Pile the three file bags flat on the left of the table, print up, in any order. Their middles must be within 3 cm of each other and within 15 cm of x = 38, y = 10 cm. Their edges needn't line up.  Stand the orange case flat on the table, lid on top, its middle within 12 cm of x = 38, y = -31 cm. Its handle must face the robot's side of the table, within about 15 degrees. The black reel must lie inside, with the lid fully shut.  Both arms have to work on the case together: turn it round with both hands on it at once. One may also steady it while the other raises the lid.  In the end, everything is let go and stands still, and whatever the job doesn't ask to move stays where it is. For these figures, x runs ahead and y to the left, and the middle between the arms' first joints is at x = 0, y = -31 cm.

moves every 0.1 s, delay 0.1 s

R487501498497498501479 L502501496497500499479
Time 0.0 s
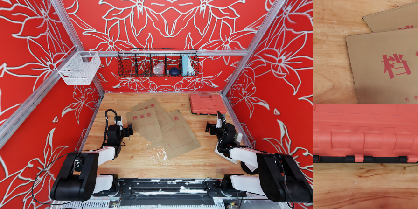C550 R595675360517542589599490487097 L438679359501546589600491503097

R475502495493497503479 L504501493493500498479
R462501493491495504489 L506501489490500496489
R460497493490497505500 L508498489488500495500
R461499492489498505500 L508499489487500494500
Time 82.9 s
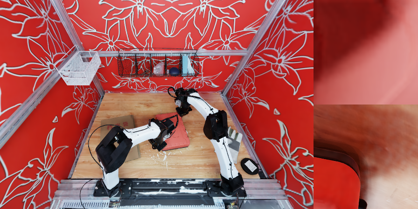C550 R541687381502600504592497540000 L496690321494600499563503423000

R453511507506493508500 L532497485501509495500
R453512507506493508500 L534497490501507494500
R456512507506494508500 L531499495501505495500
R475509511505495507500 L514497493501503495500
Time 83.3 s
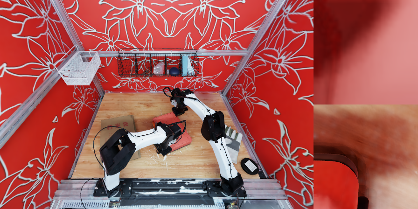C550 R533686383498599511590497544000 L503689315494600498555502417000

R491507515504496507500 L498495489502501495500
R503487516506498508500 L484475499502496495500
R510467518509500509500 L477453510502493495500
R516453505510501507500 L477441528504490495500
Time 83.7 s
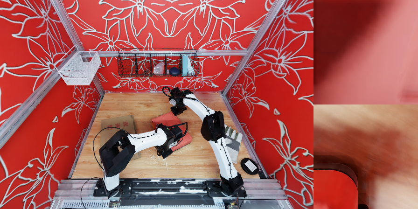C550 R533687385494599512589500546000 L502686314497600498555500417000

R518439494511501506500 L474440540504488496500
R510450478508498504500 L477460542504489497500
R503468471505496503500 L480479538503491499500
R500490466501496501500 L485492537503493499500
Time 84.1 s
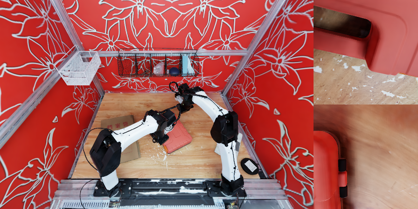C550 R541671379491598518590500544000 L497671329504600504567501425000

R496500476500496500500 L490498527502495500500
R494499477501496500500 L492500531503495499500
R494494475502496500500 L494498536504494498500
R498491467501496500500 L494497545506493497500
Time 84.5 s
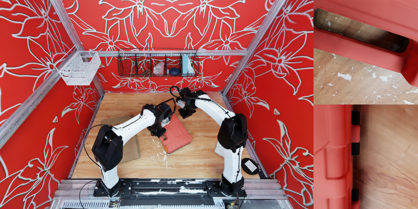C550 R542674367493599511588501547000 L495672338504600505571501429000

R496488478503496501500 L495497536505494497500
R497490478502497500500 L495497536505494497500
R499495473501497499500 L496496538505494497500
R500498464499496498500 L497496546506493496500
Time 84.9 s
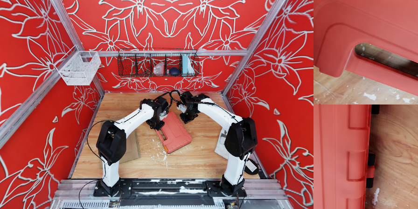C550 R543673356494599508587501550000 L494671350506599509575501434000

R499496473500497499500 L495498536505494497500
R499493475501498499500 L494498535505493497500
R501495471500498499500 L496497537505493497500
R503498462498498498500 L497496546506492496500
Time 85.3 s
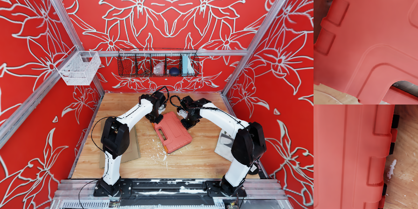C550 R544672345495600505584502554000 L493671362508599514580502439000

R501497472 L495497536505493497500
R501496472499499498500 L492498534504493497500
R502498469498499498500 L493498535503492497500
R503499465497498497500 L495497540504492496500
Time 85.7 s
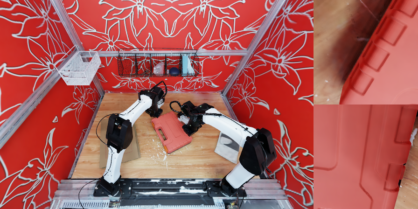C550 R544672335496600502583502556000 L493671374510598519583502444000

R504498469498499497500 L494498535503492497500
R503503478 L493505523501493498500
R503510484500501498500 L494510515499494499500
R502513489 L495513511498495500500
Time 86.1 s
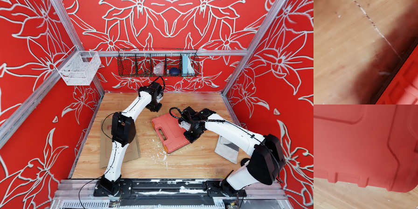C550 R546673325499600497581503558000 L492672384511597522586502449000

R499511495501500500500 L495512511499496500500
R497508499 L495508510500496499500
R496505500503500501500 L495505509500496499500
R497505499503500501500 L496504511501496499500
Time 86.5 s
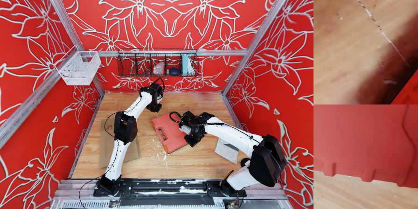C550 R547677322500600496581503558000 L491676386510597520586501450000

R497505499503500501500 L496505511501496499500
R497506498503500501500 L495506509500496499500
R496503500503501501500 L495504508500496499500
R495501502503501501500 L495501507500496499500
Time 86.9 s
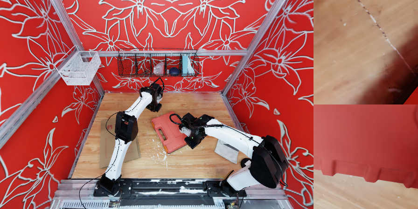C550 R547679320500600495581503559000 L491678388510597520587501451000

R496499503503501501500 L496499505500497499500
R496499503503501501500 L496499503500497499500
R496499503503500501500 L496500502500497500500
R497499503503500501500 L496500502500497500500
